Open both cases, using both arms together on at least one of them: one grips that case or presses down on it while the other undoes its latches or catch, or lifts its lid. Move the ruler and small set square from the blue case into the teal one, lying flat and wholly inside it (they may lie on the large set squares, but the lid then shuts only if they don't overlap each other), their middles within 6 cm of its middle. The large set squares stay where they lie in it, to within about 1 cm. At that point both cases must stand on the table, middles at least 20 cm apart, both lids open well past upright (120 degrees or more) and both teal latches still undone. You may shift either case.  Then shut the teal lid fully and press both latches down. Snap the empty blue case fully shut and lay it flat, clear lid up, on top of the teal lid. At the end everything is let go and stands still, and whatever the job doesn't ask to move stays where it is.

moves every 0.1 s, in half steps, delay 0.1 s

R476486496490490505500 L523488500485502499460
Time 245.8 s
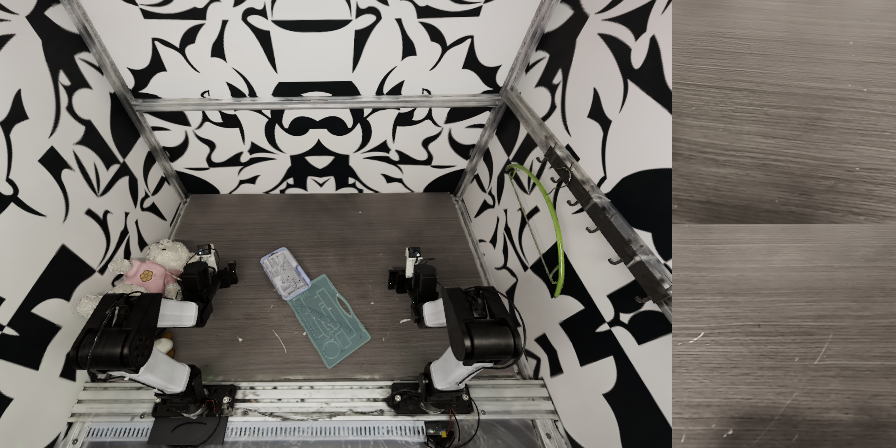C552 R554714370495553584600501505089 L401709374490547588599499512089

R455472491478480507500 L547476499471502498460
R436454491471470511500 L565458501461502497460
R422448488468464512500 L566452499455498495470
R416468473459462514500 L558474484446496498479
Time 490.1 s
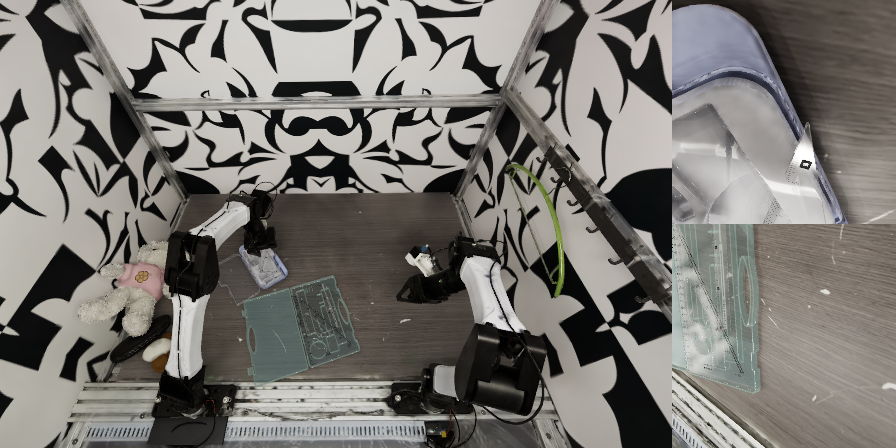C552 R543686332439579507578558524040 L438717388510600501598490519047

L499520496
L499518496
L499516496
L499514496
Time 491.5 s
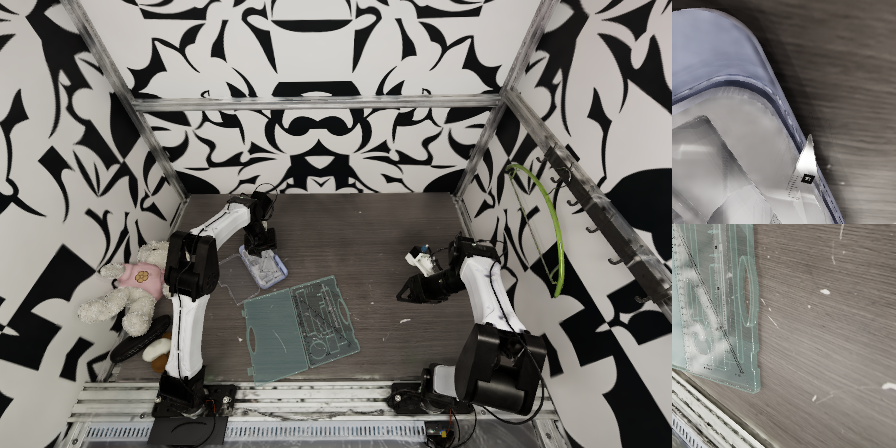C552 R543686332439579507578558524040 L438718388510599502598490519044

L500512494
L500512494
L500512494
L499512496496500501495
L499510496497500501495
L499510496497500501495
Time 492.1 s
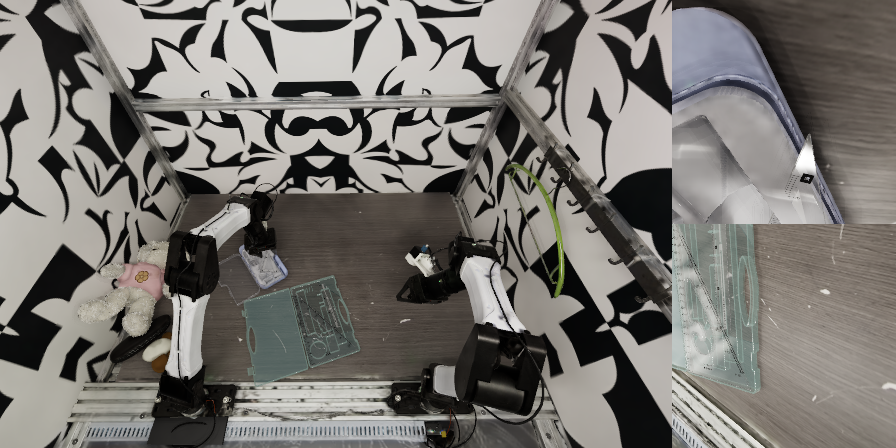C552 R543686332439579507578558524040 L438718388510599501598490519040

L499510496
L499512496
L499510496
L499510496
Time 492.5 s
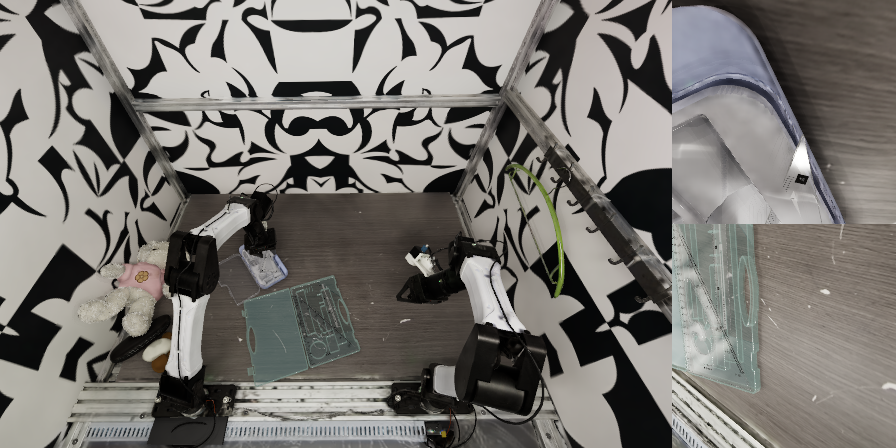C552 R543686332439579507578558524040 L438718388510599501598490519037

L499510496
L499510496497500501495
L499510496497500501495
L499510496
L499510496
L499510496
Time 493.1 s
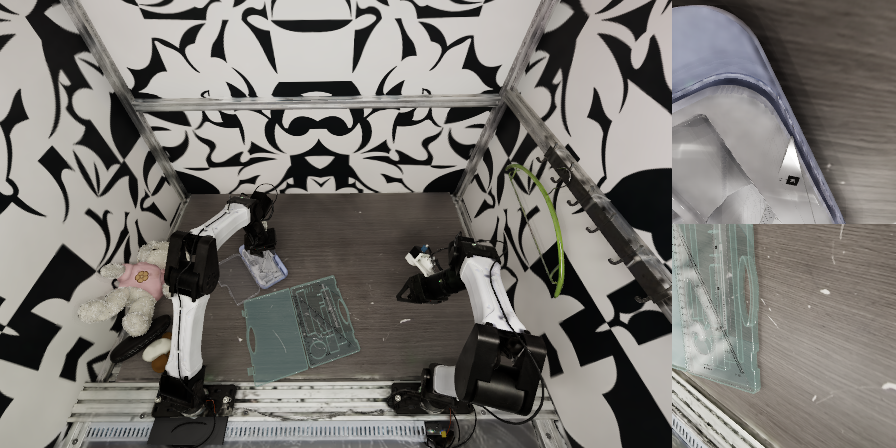C552 R543686332439579507578558524040 L438718388510599501598490519033

L499510496
L499508497497500501495
L499506497497500501495
L499506497
L501506498497500501506
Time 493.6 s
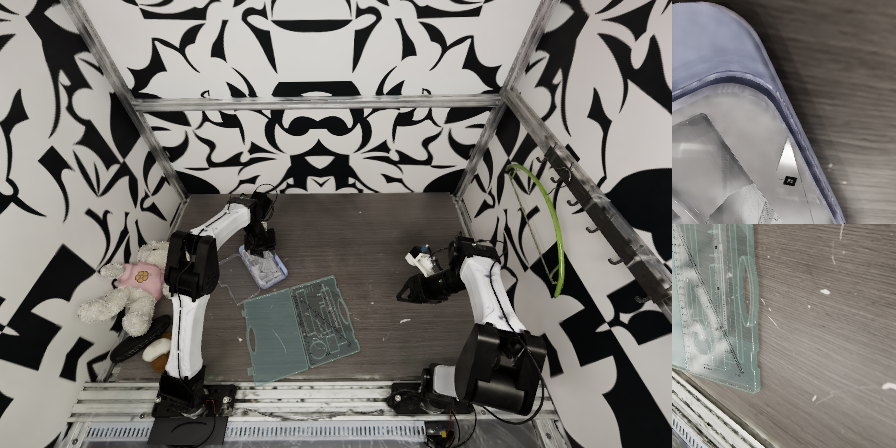C552 R543686332439579507578558524040 L438718388510599501598490519032

L500506500
L500506500
L500506500
L500506500
L500506500
L500506500
L500504500
L500504500
L500504500
L500504500
L500504500
L500504500
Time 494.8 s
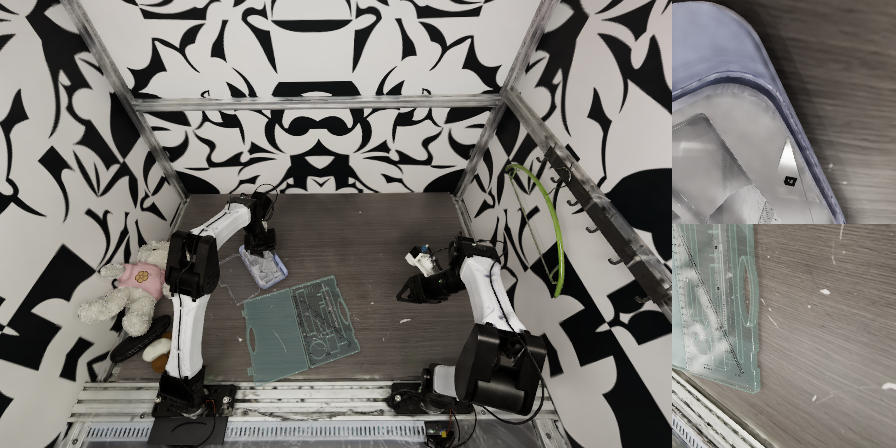C552 R543686332439579507578558524040 L438718388510600500598490519032

L500504500
L500504500
L500504500
L500504500
hold
hold
L500504500
hold
hold
L501504498
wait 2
L499504497
L500484500503500499500
L501464503505500498500
L501448503507500498500
L501434504509500499500
L514404490508502501500
L530378474509504503500
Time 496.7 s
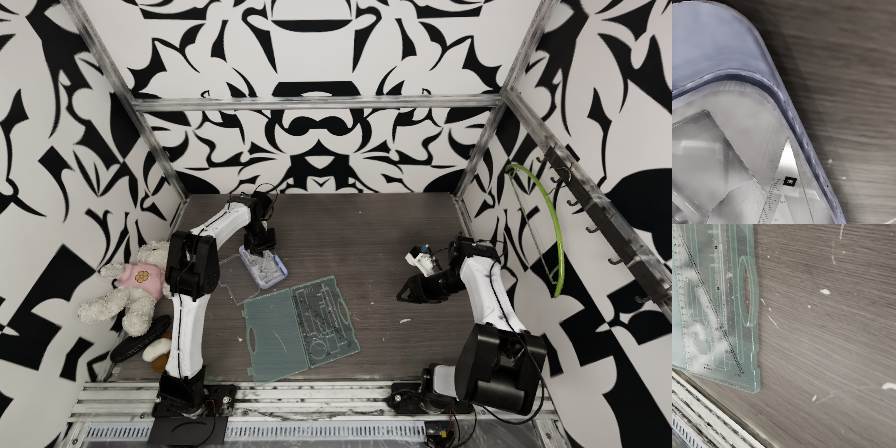C552 R543686332439579507578558524040 L438717387510600500598491519032

L540400452506504502500
L550428435504504501500
L546456429502500501500
L544470428501498503500
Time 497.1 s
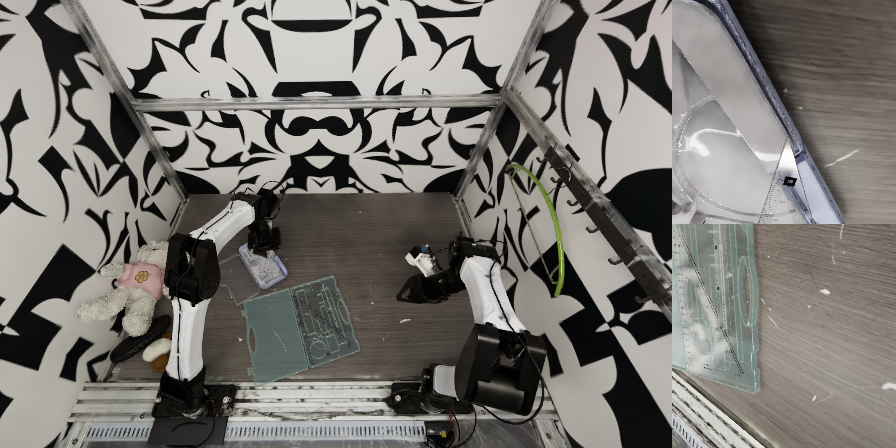C552 R543686332439579507578558524040 L444711381508600497598492516032

L547468436508498503500
L551456445513500500500
L554446447517500500500
L556444447518498498500
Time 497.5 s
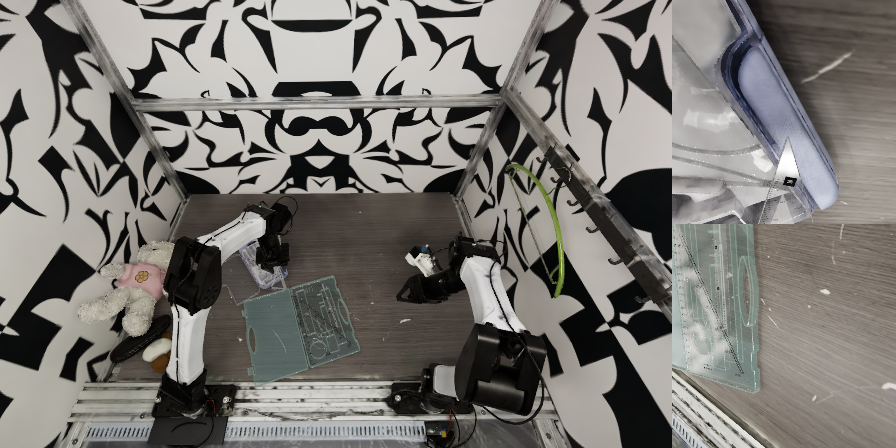C552 R543686332439579507578558524040 L451714368505599491599496513032

L551450450515498499500
L552454446513498500500
L551458444513498500500
L547458444513496500500
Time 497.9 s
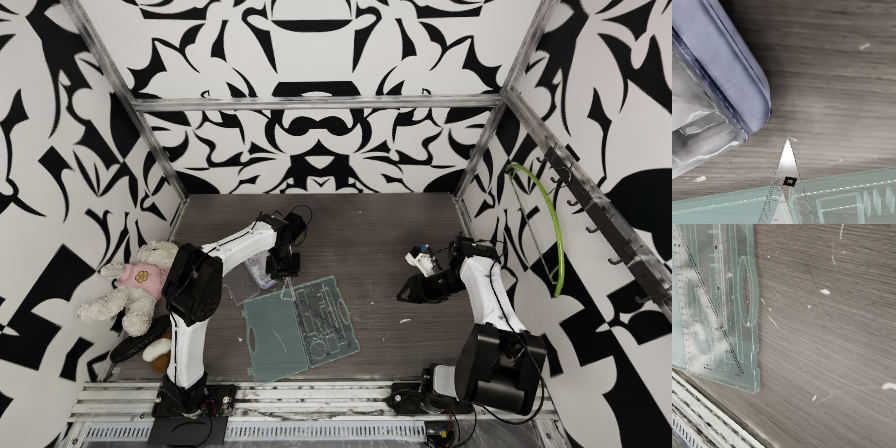C552 R543686332439579507578558524040 L461712356502600492600498509032

L548456440513496498500
L552456442513496498500
L549458445513496498500
L549460443511498498500
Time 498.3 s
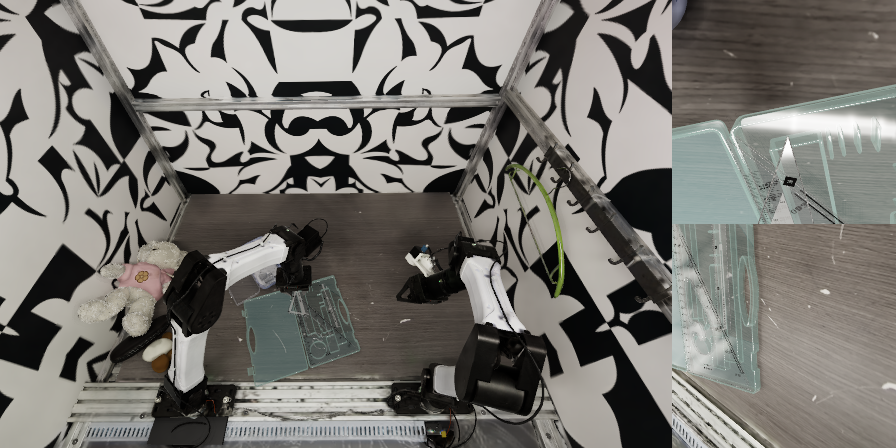C552 R543686332439579507578558524040 L470712345500600492600501507032

L548460440511498498500
L545458444511496498500
L545468442511496498500
L542476445510496497500
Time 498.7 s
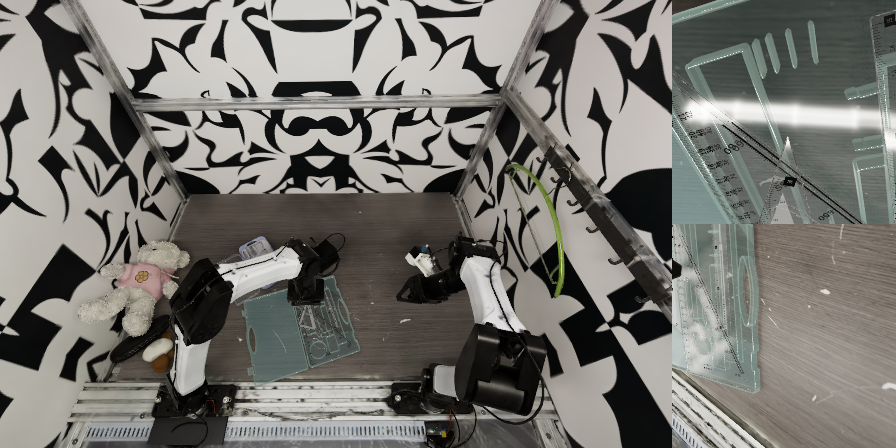C552 R543686332439579507578558524040 L478712335498600493600502504032

L535480453510496497500
L522492474510494497500
L509502492510494497500
L499508502508492496500
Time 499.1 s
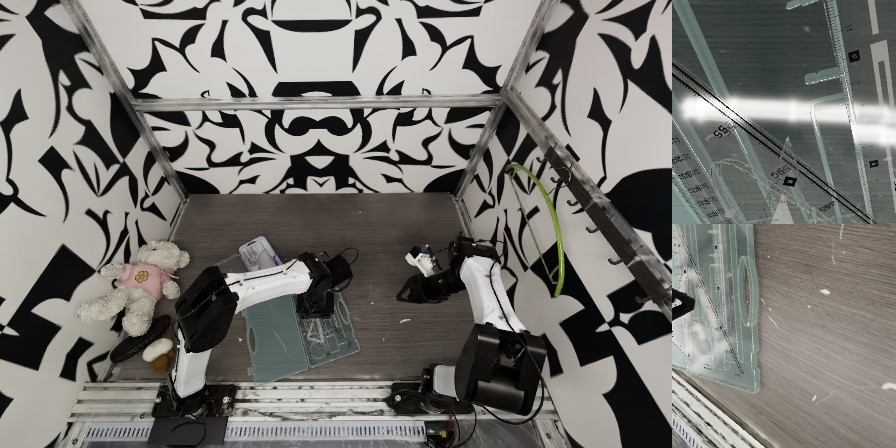C552 R543686332439579507578558524040 L483714328497600494600503503032

L498510506508494496500
L500508506508496496500
L502502507508496496500
L502500505507496498500
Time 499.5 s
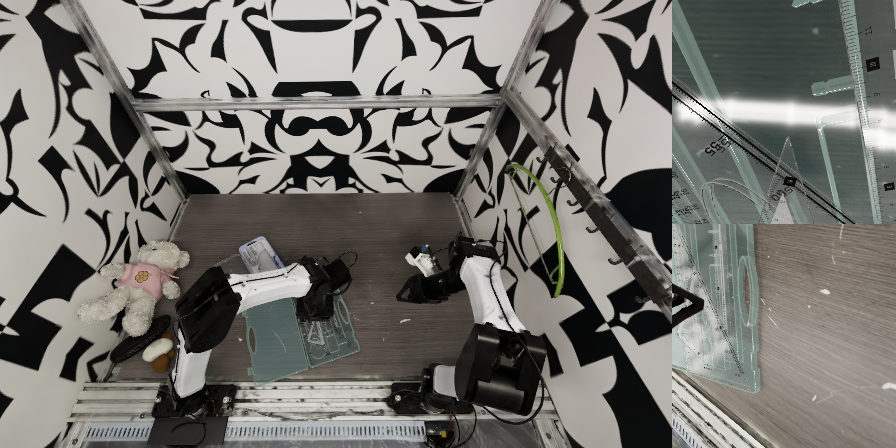C552 R543686332439579507578558524040 L483717328498600494600502504032

L501502504505496498500
L497504503504496499500
L497506501
L496504501
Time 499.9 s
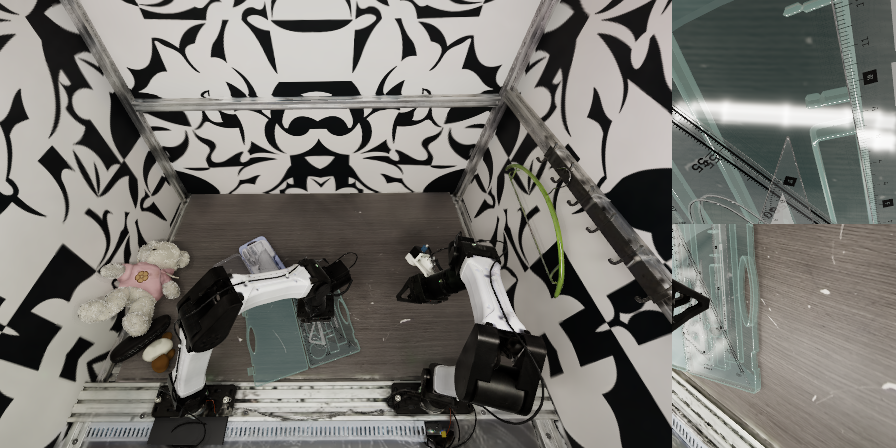C552 R543686332439579507578558524040 L483719329499600495600501504032

L494504500
L494504500
L494504500
L494504500
L494504500
L494504500
L494504500
L494504500
L494504500
L501490504505498498514
L506478508506498496505
L508466509506498494500
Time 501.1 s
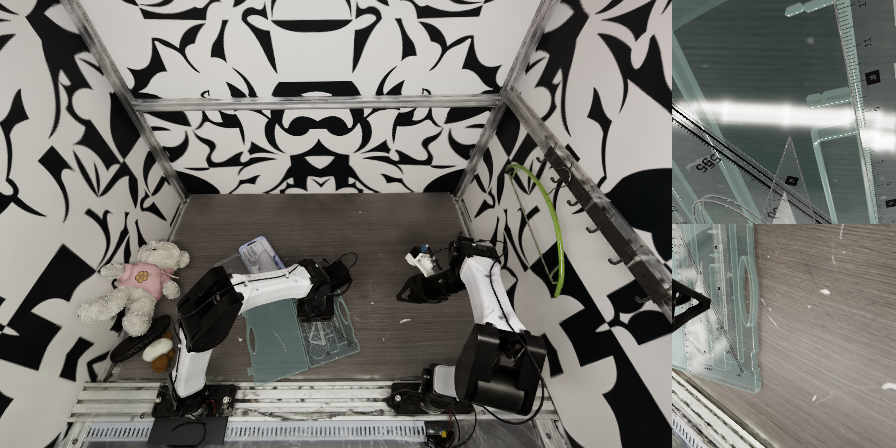C552 R543686332439579507578558524040 L483719329499600495600502504038

L509456510508498490500
L509448510507498492500
L508440509507498492500
L501412509509500492500
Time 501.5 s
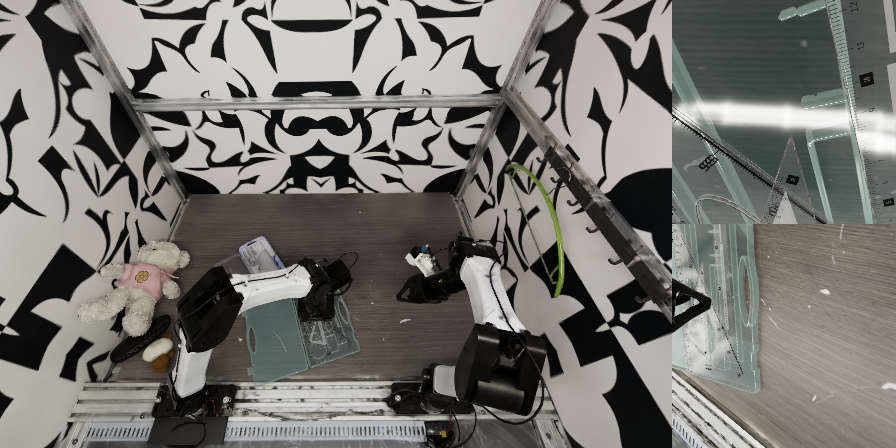C552 R543686332439579507578558524040 L484718329500600496600501504037

L491390508509500492500
L485370507509500492500
L485386507509500492500
L460420501510516495500
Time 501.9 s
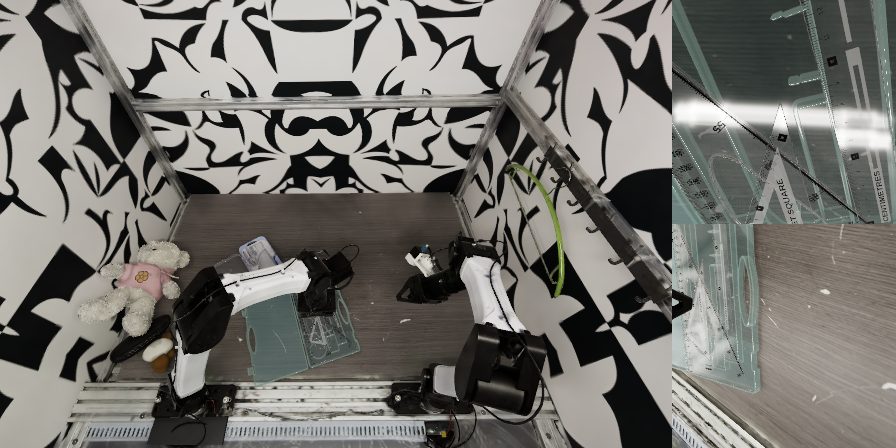C552 R543686332439579507578558524040 L485709330501600497600499504037

L432458489511532499500
L413470489513542498500
L416466503520548492500
L428458518525552483500
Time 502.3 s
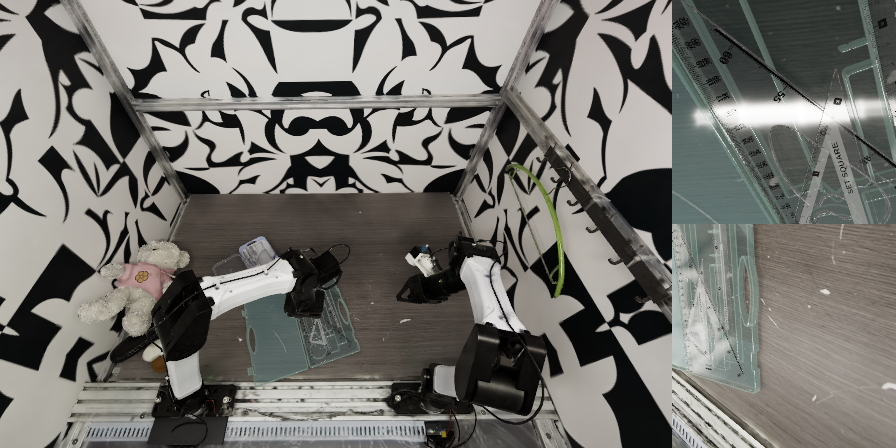C552 R543686332439579507578558524040 L475706327499600496600500491037

L435456524528554480500
L435460522528556480500
L436462520527558482500
L438464519527558482500
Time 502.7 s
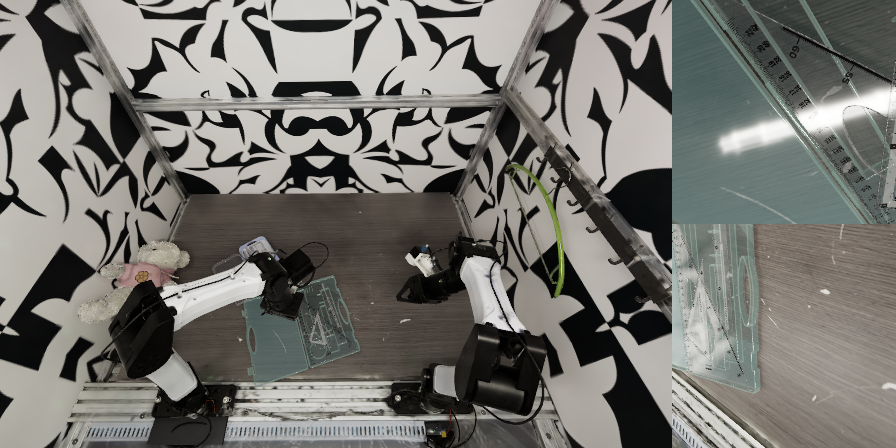C552 R543686332439579507578558524040 L462704328505600502595496469037

L441466518526558479500
L442468516526560479500
L443470512526560479500
L445468511526562479500
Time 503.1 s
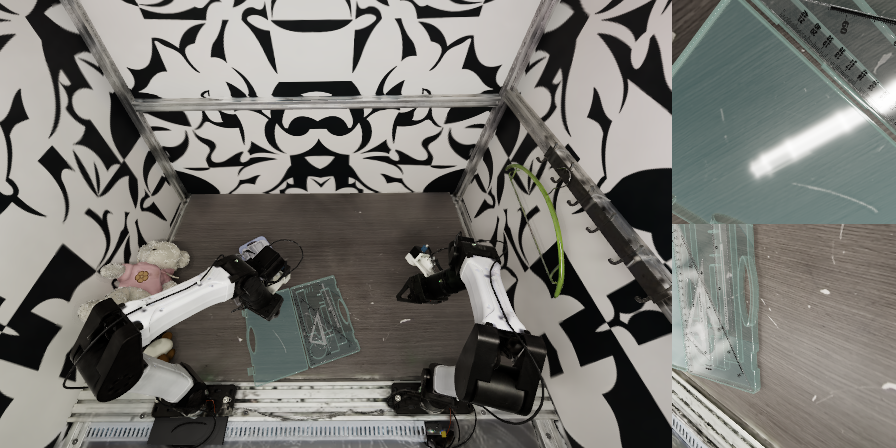C552 R543686332439579507578558524040 L450703330512599507584493447037

L446468509526562479500
R480516514496496501495 L453470507525558481500
R460532531491494501495 L462472506523556483500
R445546542489492502491 L469474504522552484500
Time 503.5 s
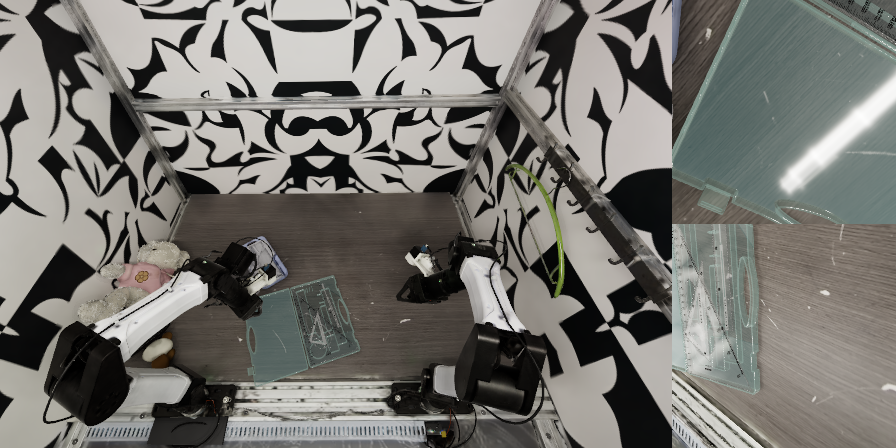C552 R542687332439579506578558524037 L439702332521597509570492429037

R438552551487494502491 L470474502522550484500
R440550558489496502491 L465476496520548484500
R439548561490496503491 L467476493520546484500
R437544567492498506491 L468486493520546486500
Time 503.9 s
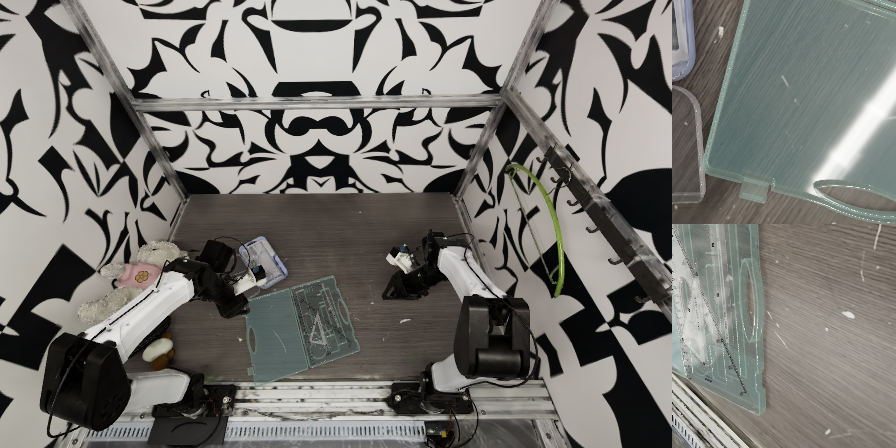C552 R532696337439579493576560524025 L431701334527596510555493416037

R434540570494498506491 L472498490520546486500
R435536565494496506491 L475502492518542485500
R451524551496498505493 L487498494515534488500
R456518542496500505500 L501504496514526490500
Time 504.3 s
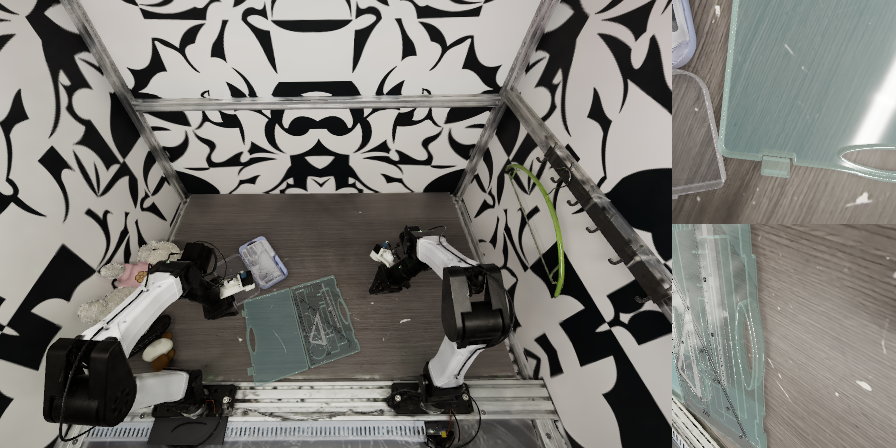C552 R524704345439578486575562524012 L424703333533594509540495409037

R460514535496500505500 L510508495511518491500
R460516535496498507500 L512512496510510491500
R462518529496498507500 L509508503511506493500
R469514523496498505500 L508502507511504491500
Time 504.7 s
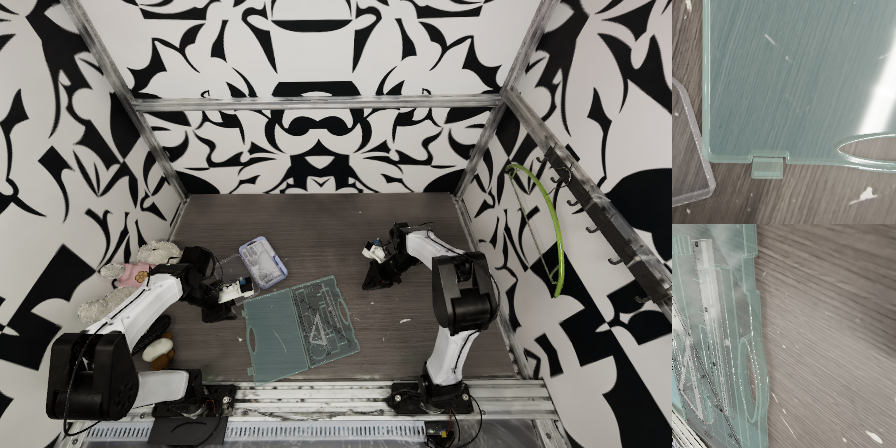C552 R519707349439577483574563523009 L424707332535593507532495406037

R472510520 L508498507511502493500
R474508521498500506500 L508498507511502493500
R475508519496500505500 L509498505511502493500
R475510519496500505500 L509498505509502492500
